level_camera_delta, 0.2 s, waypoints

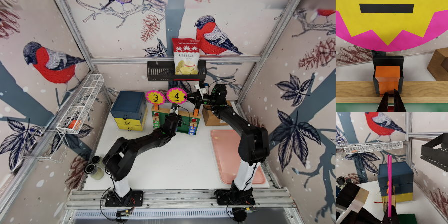R 102 554 577, -98 1 20, 20 9 98, 2. L 46 676 556, 22 26 94, 97 -1 -22, 6. Camera 899, -1 77 64, 100 1 0

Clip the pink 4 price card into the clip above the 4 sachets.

R500502500500501500498 L499500500500498500499
